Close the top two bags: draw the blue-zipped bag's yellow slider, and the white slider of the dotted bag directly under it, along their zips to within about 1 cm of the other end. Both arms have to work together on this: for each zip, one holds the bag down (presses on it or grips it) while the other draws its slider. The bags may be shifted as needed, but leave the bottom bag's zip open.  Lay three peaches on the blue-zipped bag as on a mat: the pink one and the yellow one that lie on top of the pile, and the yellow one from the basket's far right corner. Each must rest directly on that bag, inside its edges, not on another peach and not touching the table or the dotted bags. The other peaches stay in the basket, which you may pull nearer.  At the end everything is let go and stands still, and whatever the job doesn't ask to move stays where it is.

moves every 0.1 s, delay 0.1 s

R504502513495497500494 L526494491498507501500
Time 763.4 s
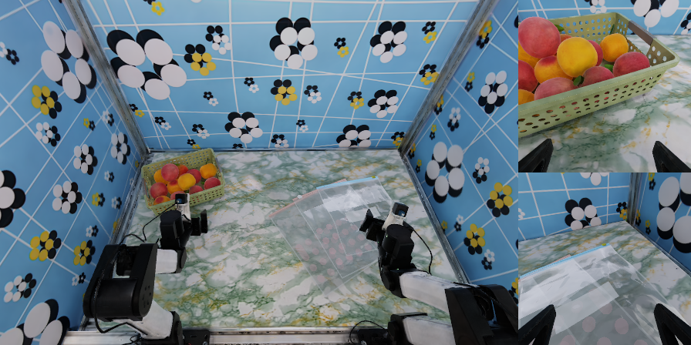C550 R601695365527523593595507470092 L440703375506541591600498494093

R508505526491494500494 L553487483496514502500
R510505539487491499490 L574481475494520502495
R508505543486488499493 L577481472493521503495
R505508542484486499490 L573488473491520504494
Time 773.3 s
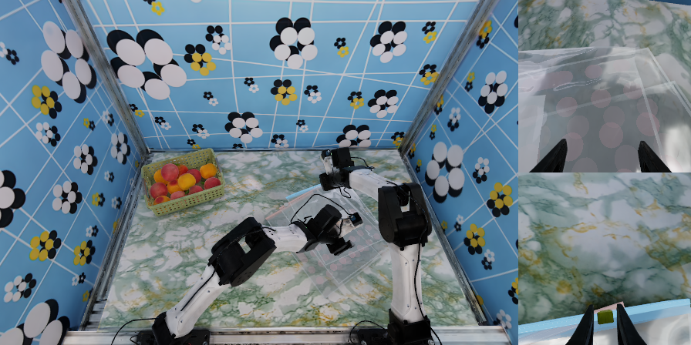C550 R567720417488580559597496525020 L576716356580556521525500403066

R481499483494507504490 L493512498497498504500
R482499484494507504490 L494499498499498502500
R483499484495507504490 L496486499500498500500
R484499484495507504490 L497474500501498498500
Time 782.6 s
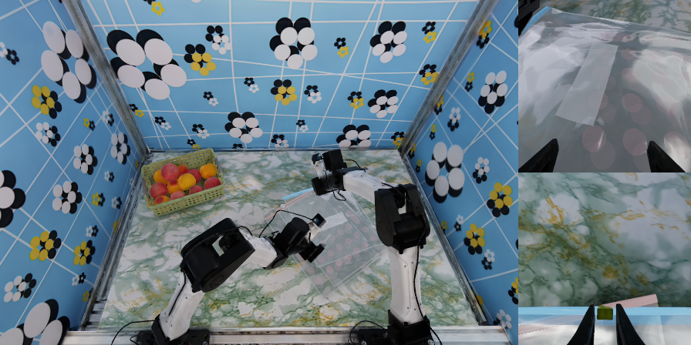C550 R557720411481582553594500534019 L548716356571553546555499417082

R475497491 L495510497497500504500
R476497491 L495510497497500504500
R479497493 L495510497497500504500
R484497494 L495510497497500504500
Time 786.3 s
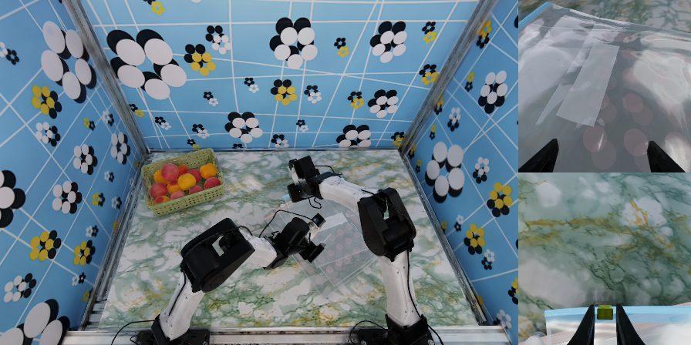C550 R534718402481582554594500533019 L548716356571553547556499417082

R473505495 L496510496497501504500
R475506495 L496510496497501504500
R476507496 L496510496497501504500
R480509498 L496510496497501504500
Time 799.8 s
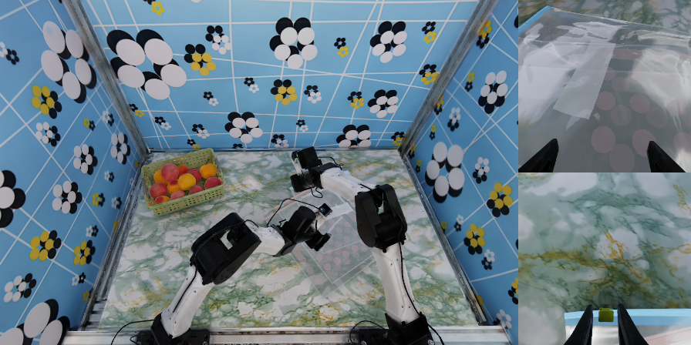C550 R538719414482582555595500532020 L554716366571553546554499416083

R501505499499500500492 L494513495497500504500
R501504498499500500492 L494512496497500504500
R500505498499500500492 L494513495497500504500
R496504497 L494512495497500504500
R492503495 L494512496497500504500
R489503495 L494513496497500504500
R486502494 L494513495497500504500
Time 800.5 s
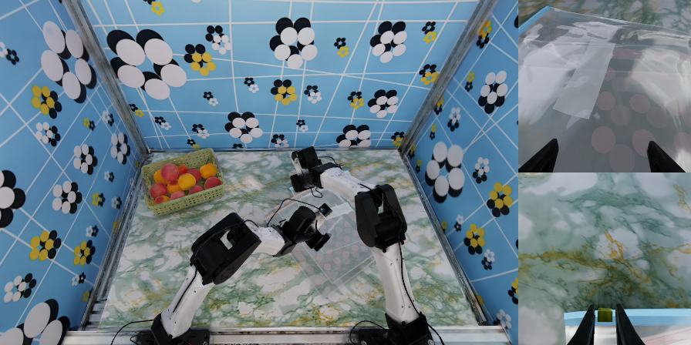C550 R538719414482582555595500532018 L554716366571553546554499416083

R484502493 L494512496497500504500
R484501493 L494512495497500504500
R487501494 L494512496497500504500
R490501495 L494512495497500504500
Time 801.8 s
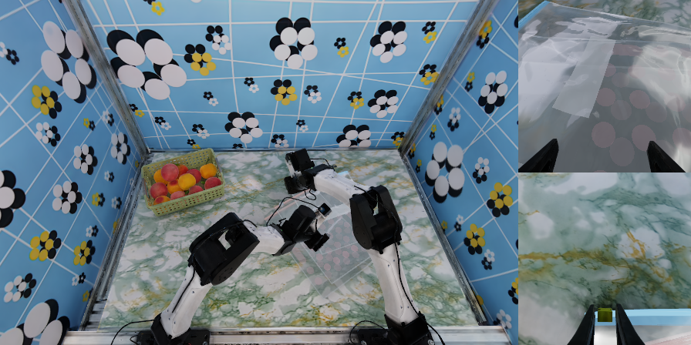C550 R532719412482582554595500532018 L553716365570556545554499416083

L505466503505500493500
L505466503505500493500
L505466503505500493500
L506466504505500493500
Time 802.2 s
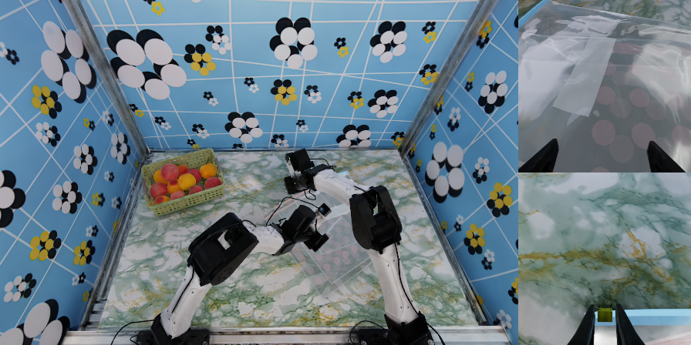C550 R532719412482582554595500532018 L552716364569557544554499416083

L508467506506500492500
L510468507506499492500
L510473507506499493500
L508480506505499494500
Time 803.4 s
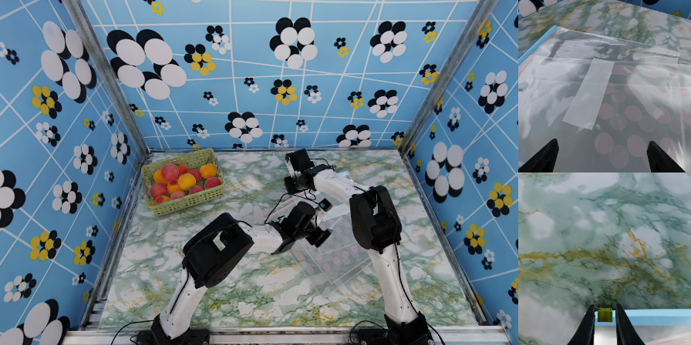C550 R532719412482582554595500532018 L554708366573550547554499416083

hold
hold
R500500500500500500514 L492502492498500502500
R500500500500500500506 L485504484497499503500
R500502499 L477506476496499505492
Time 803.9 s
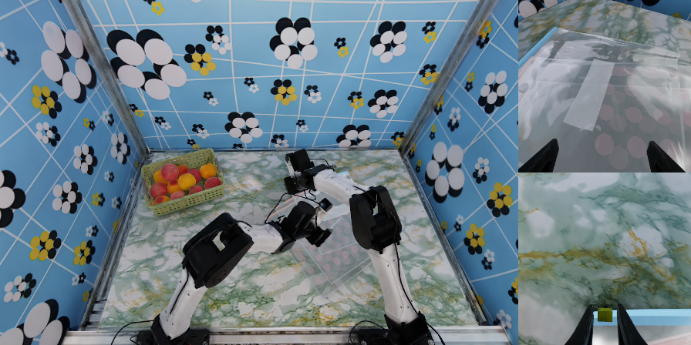C550 R532720411482583553595500532024 L554707365573550547554499416083

R500499501 L472510472495499506492
R500497502 L472514470494499507491
R501497502 L472517469494499507495
R500497502502500501485 L476523473494499507495
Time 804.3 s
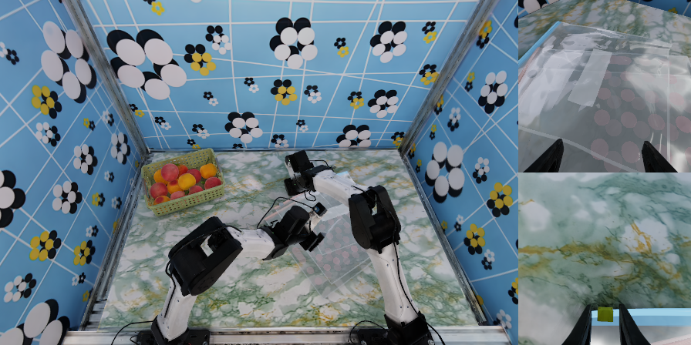C550 R532721411482583552595500532024 L547706359571552547555500416072

R500497502502500501485 L479527477494499507500
R500497501502500501491 L485533484495499505500
R500497501502500501492 L488536489496499504500
R500497501502500501492 L492533492497500503500
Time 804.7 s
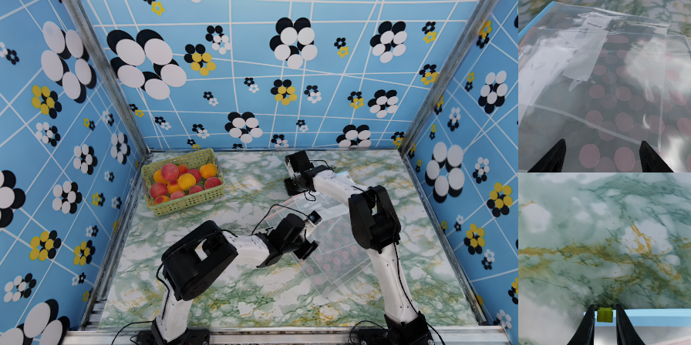C550 R532721411482583553595500532019 L542710354569557545555499417069

R500497499 L493534493497500503500
R499494498 L491538492497500503500
R499490498 L490539490496500504500
R497488493499497500490 L491534491496500504500
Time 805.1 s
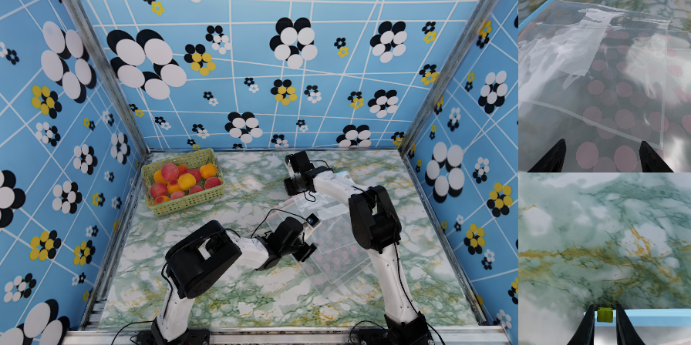C550 R532721411481582554595500532019 L542713353570555546555499417069

R496486487499495500490 L492527493497500504500
R494486477499490500490 L493523493497500503500
R492485469500487500490 L492524493496500504500
R492485467501486501490 L492525492496500504500
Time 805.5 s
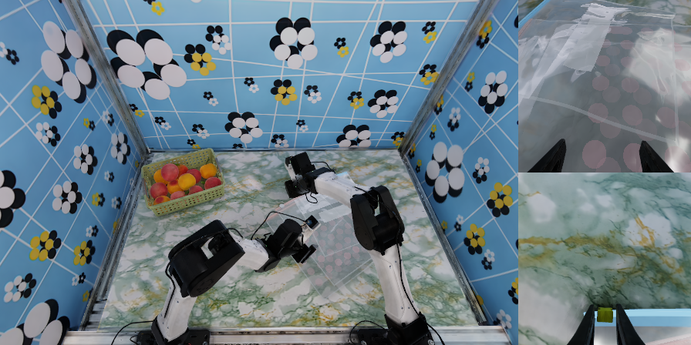C550 R533721407480583552593500536019 L542714353570555546555499417069

R493485469502486502490 L491526492496500505500
R498485471503488502490 L492523492496500504500
R504486471503490502490 L494516494497500503500
R506488473503492502490 L494515494496500504500
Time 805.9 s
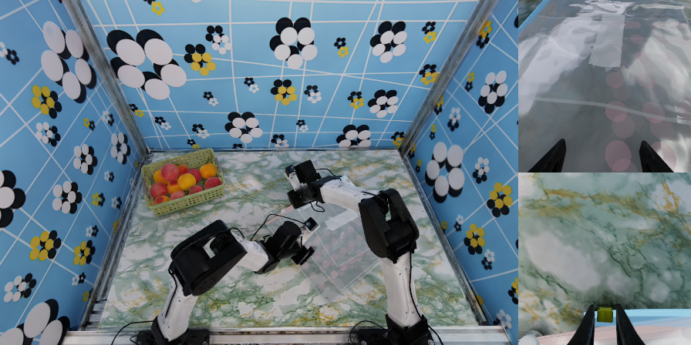C550 R534721396474584548588500547019 L541717353570555546555499417069

R508490474503493502490 L494515495496500504500
R504491481503495501490 L494514495496500505500
R499491487503496501490 L494514495496500505500
R494492493502497501490 L494514495497500505500
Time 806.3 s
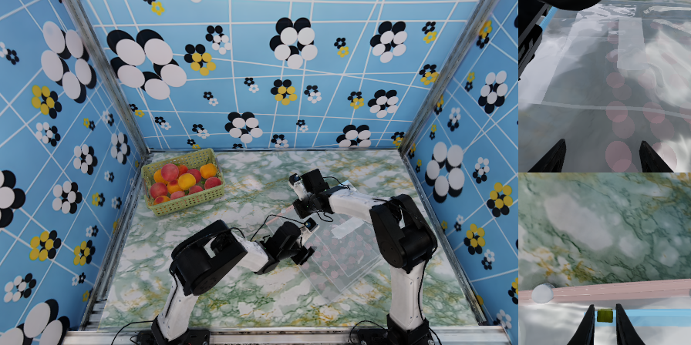C550 R536720386471583547586501552019 L541717353570555546555499417069

R492493495 L494513495497500505500
R492493495 L494513495497500504500
R492493495 L495512495497500504500
R493492496501499500522 L495512495497500504500
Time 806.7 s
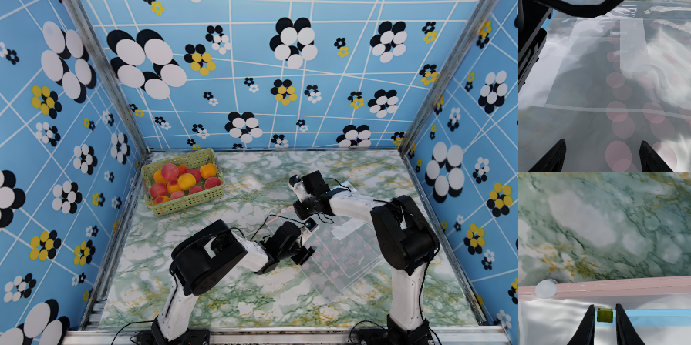C550 R536720386470583547585501552019 L541717353570555546555499417069

R495493497501499500522 L495511495497500504500
R496493498501499500516 L495511495497500504500
R498492499 L496511495497500504500
R498492499 L495511495497500504500
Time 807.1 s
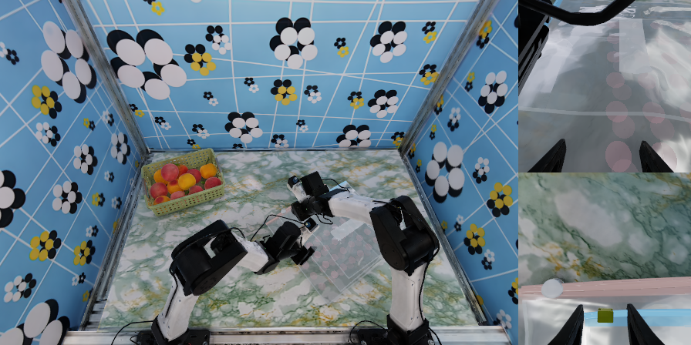C550 R535720385469583547585501553039 L541717353570555546556499417069

R498492499 L495511495497500504500
R497482500 L495511495497500504500
R497472502 L495511495497500504500
R491470507503501501500 L496511495497500504500
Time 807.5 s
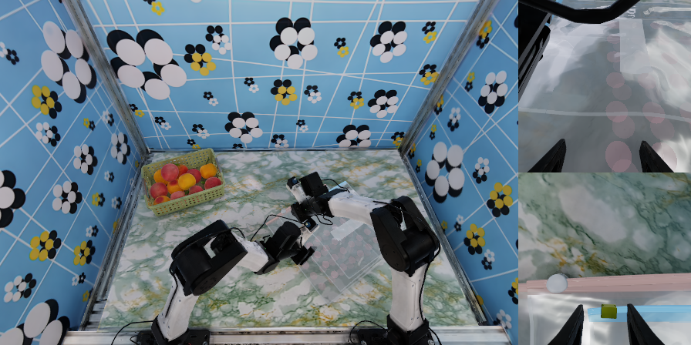C550 R535720383470584545584501554039 L541717353570555546556499417069

R483471512504502502500 L496511495497500504500
R476479515504502502500 L495511495497500504500
R474488513503502501500 L495511495497500504500
R477495513502503500500 L495511495497500504500
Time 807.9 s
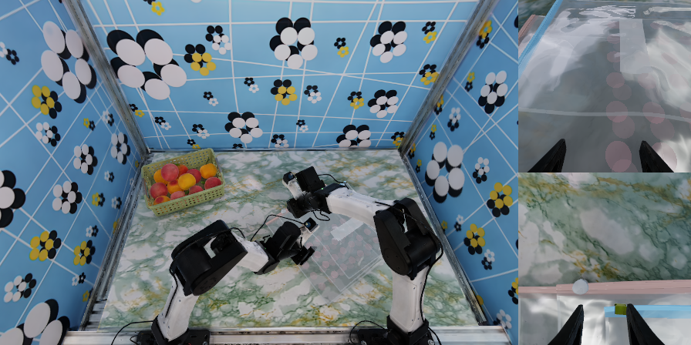C550 R529712384468582546584502555039 L541717353570555546556499417069

R481504513501504499500 L495511495497500504500
R488510511499504498500 L496511495497500504500
R492509511500503498500 L496511495497500504500
R496506511500503498500 L495511495497500504500
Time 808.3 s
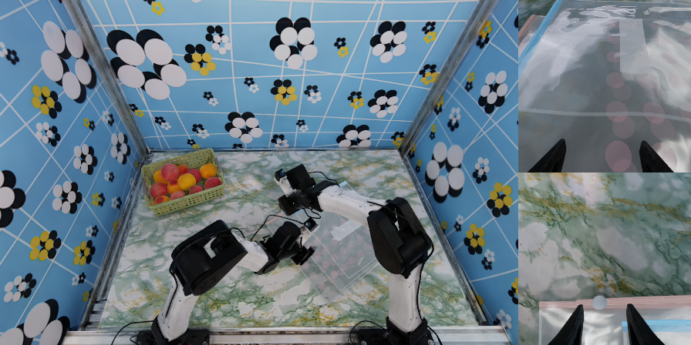C550 R522711385468582547584502554039 L541717353570555546556499417069

R498504510501503499500 L495511495497500504500
R499504510 L495511495497500504500
R499505509 L495511495497500504500
R499505509 L495511495497500504500
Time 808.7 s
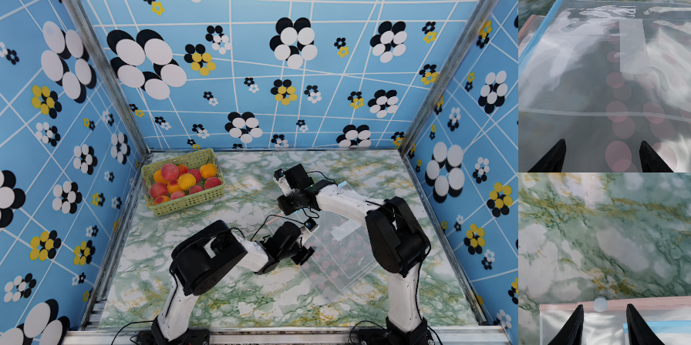C550 R522711385468582547585502553039 L541717353570555546556499417069

R499505509 L495511495497500504500
R499504508 L496511495497500504500
R499501506 L495511495497500504500
R499499505 L495511495497500504500
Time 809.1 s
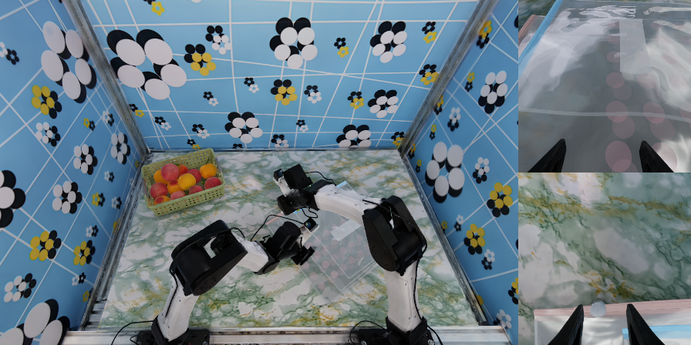C550 R522713386470583547585501552039 L541717353570555546556499417069

R499497504 L495511495497500504500
R499498503 L495511495497500504500
R499499502 L495511495497500504500
L495511495497500504500
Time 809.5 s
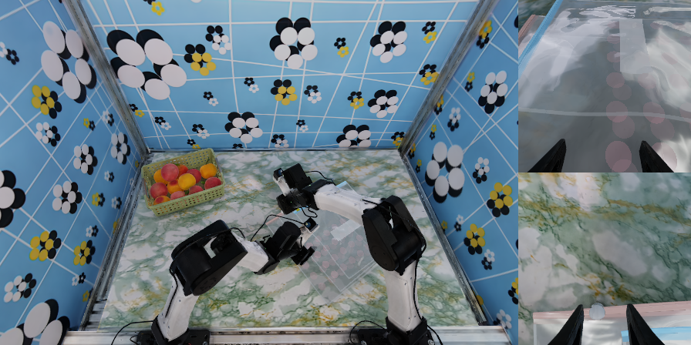C550 R522712387470583548586501552039 L541717353570555546556499417069

L495511495497500504500
L495511495497500504500
L495511495497500504500
R499509494495498497500 L495511495497500504500
R498517488490496494500 L495511495497500504500
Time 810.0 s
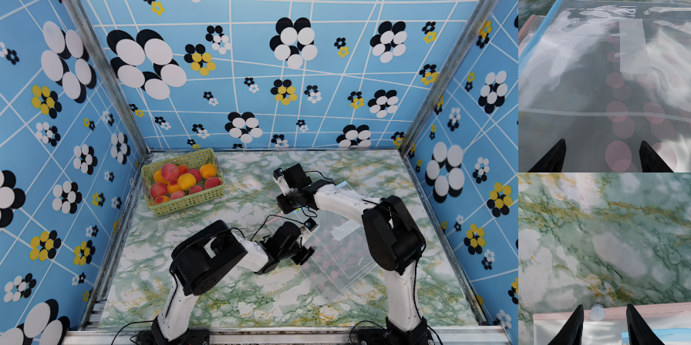C550 R522712388470582548586501552039 L541717353570555546556499417069

R498522485489495493500 L495511495497500504500
R500524482490495493500 L495511495497500504500
R502521482492496495500 L495511495497500504500
R502516487495497497500 L495511495497500504500
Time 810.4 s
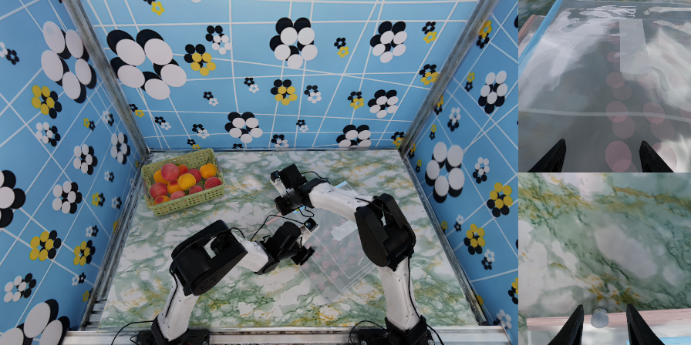C550 R521717386473586543585501553039 L541717353570555546556499417069

R502511490496497498500 L495511495497500504500
R502511490497497498500 L495511495497500504500
R502510490497497498500 L495511495497500504500
R502510490497498498500 L495511495497500504500
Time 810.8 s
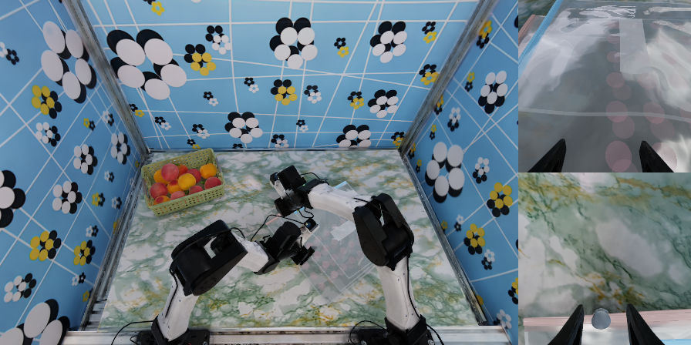C550 R521718386473587542585500553039 L541717353570555546556499417069

R502510490496498498500 L495511495497500504500
R502510490496498498500 L495511495497500504500
R502509491497498498500 L495511495497500504500
R502507492497498499500 L495511495497500504500
R501504494 L495511495497500504500
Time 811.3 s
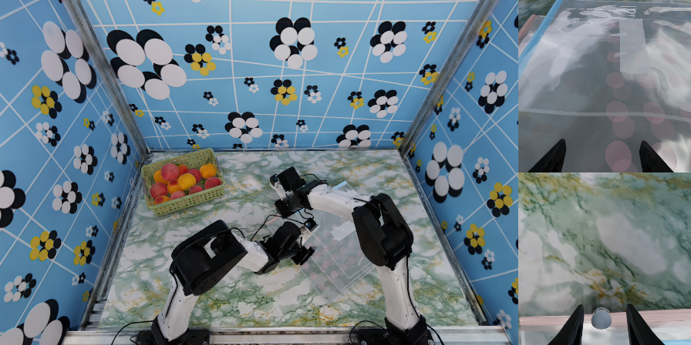C550 R521720385474588540584500554039 L541717353570555546556499417069

R500501497 L495511495497500504500
L495511495497500504500
L495511495497500504500
L495511495497500504500
